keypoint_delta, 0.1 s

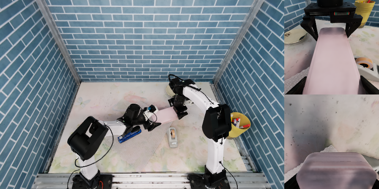R 219 784 507, 0 100 -1, 35 -1 -94, 93. L 89 770 455, 87 36 32, 35 -1 -94, 85. Camera 887, 0 77 64, 100 0 0

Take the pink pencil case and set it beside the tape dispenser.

R493496491500500501498500500 L500500500496500510504500490
